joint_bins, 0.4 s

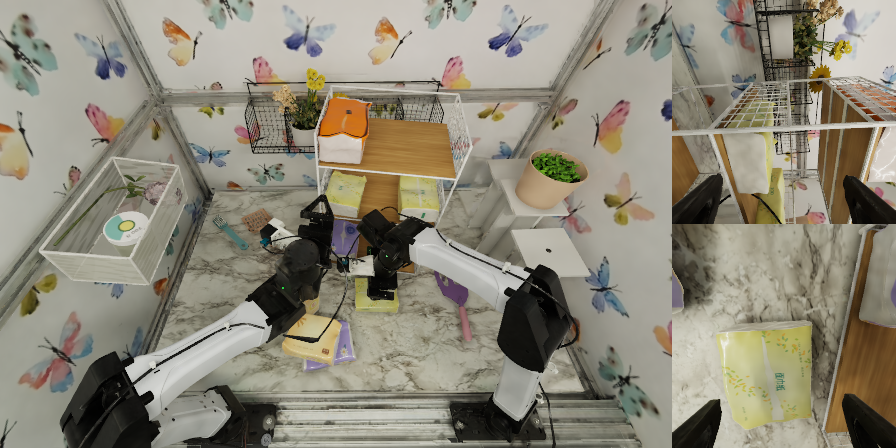R joints 39 110 92 -61 -3 -48, 310 -41 105, 10 17 -98, 99 -5 9, 89. L joints -45 75 49 25 -35 -87, 364 93 316, 99 -15 -1, 0 -7 100, 89. Camera -51 62 797, 63 0 -78, -1 -100 0

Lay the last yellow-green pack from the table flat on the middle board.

129 131 130 128 130 130 254 128 128 128 128 128 128 255
